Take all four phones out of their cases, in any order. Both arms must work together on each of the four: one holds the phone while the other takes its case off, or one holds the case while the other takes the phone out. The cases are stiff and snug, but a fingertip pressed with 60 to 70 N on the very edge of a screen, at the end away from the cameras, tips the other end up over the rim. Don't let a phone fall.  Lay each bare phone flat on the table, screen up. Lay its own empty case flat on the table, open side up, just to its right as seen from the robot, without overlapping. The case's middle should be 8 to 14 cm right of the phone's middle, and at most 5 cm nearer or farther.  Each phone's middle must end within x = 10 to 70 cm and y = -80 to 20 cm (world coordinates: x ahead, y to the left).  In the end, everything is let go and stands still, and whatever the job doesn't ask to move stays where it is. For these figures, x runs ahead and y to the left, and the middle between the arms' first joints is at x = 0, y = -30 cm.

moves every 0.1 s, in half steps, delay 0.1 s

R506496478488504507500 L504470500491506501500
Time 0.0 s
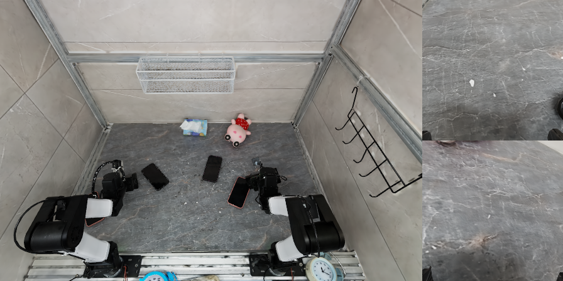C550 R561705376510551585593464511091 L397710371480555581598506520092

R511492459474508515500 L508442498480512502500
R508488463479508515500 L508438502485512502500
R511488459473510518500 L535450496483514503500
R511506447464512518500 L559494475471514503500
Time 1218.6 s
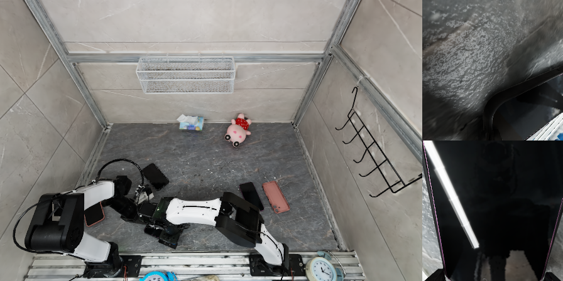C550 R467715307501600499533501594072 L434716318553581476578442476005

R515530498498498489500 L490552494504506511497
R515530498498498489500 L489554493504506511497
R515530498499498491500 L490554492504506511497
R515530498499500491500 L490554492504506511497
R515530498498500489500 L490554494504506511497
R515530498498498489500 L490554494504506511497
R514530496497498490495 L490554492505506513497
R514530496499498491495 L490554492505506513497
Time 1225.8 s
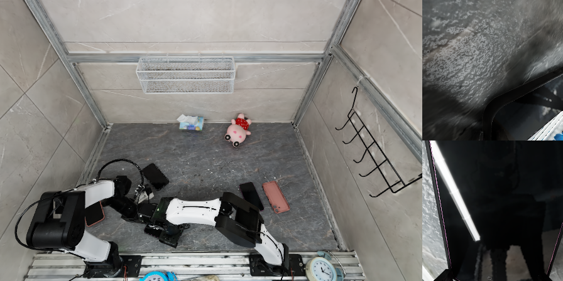C550 R466715306500600497533502594060 L434717319555580476577440478013

R515530503501498490492 L489478504513500514500
R517530506503500489494 L489482502513500514500
R517528506503500489500 L490490499509500511500
R518528508503500489500 L491502493501500509500
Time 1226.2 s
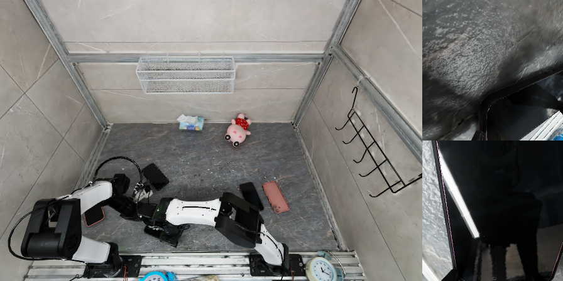C550 R466716305500600496533504594050 L434713320554582482579443475013

R518530508503498489500 L491506493498500508500
R517528506503498489500 L491506493500500507500
R517528506503498489500 L491506493500502507500
R517530506503498489500 L493504495
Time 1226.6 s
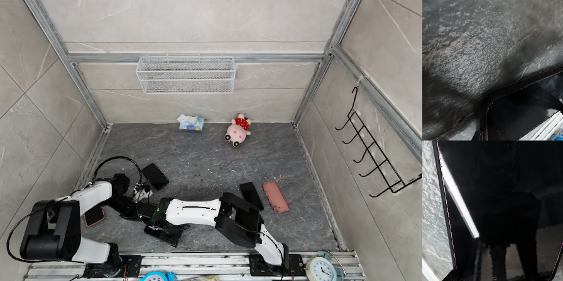C550 R466716305500600496533504594050 L434713320553583482580444476013

R517528506503498489500 L495504496
R517528506503498489500 L498502497
R517528506503498489500
R517528506503498489500
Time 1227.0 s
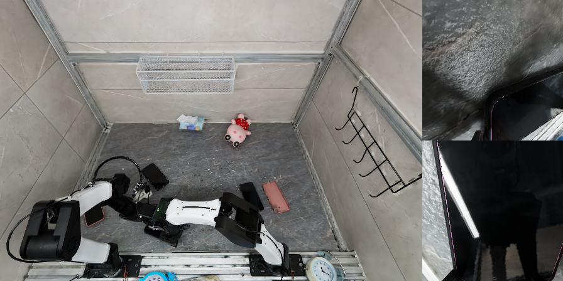C550 R466716305500600496533504594050 L433714320550584481581446475013

R517528506503498489500
R517528506503498489500
R517528506503498489500
R517528506503498489500
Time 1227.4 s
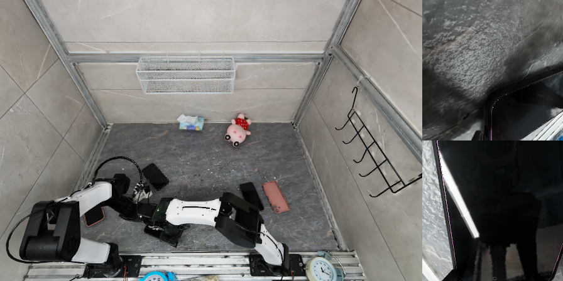C550 R466716305500600496533504594050 L433714320550584481581446475013

R517528506503498489500
R517528506503498489500
R509512504501500495500
R498494501500500500500
R498488501504500500500
R499480503509498499500
R497482506507500500500
R497482506507500500500
R497482506505500501500
R497482506
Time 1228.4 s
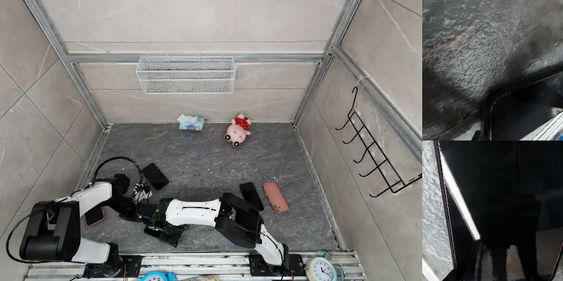C550 R466715305500600497533503594050 L433714320550584481581446475013

R497482506
R497482506
R496484505
R495484503
R493486500
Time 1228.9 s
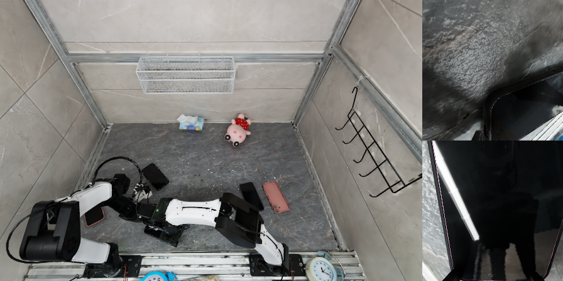C550 R467715306501600499533501595050 L433714320550584481581446475013

R493488500
R495490499
R496492500
R498494501
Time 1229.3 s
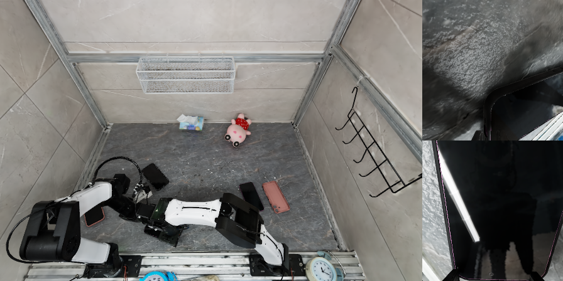C550 R466714306501600499533500595050 L433714320550584481581446475013

R497494499
R498494501
hold
hold
hold
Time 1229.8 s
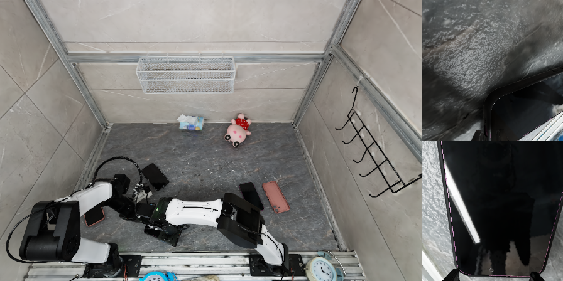C550 R466713306500600500533500595050 L433714320550584481581446475013

hold
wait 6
R502500503499500498537
R501500509499500498537
R501504509500500500520
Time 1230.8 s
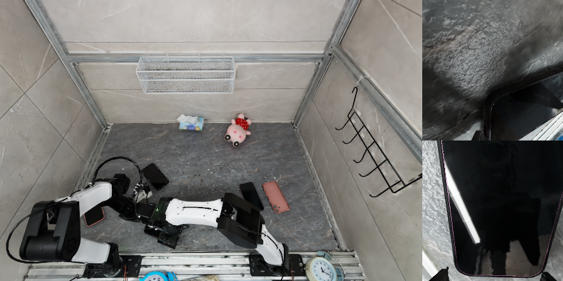C550 R466713306500600500533500595076 L433714320550584481581446475013

R498510508
R499512505
R500514504
R502516503
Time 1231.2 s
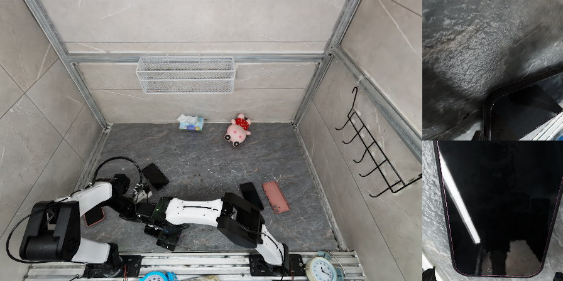C550 R466713307500600500533500594086 L433714320550584481581446475013

R502520503
R502526503
R502524503
R502522503
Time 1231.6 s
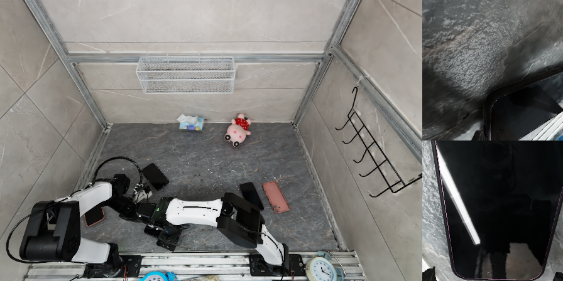C550 R466714307499600500533500594086 L433714320550584481581446475013

R502518503
R504518502
R504518502
R504518502
R504518502
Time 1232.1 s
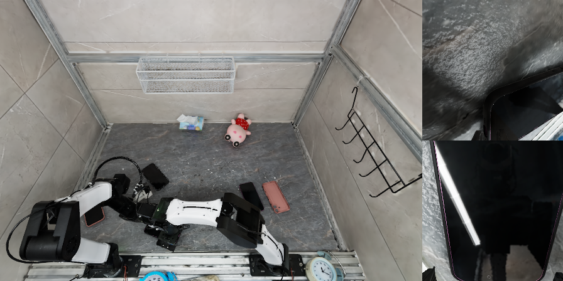C550 R466714307499600500533500594086 L433714320550584481581446475013

R504516502
R504516500
R503512498
R503506498
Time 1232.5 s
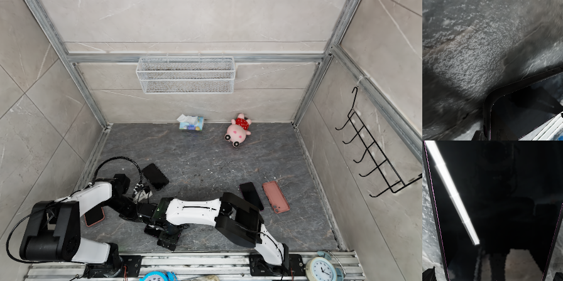C550 R466716307500600500533500594086 L433714320550584481581446475013

hold
hold
R499498498500500500486
R499498498500500500486
